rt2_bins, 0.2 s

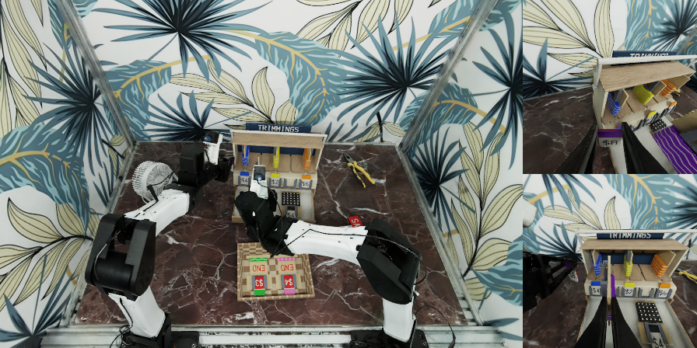R 394 48 200, 98 0 -20, -1 -100 -2, 4. L 496 148 190, 81 -47 -35, -44 -88 17, 31. Camera -115 58 879, 62 -2 -78, -1 -100 2

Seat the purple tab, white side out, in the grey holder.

0 133 129 128 129 127 127 255 128 128 128 129 128 129 198
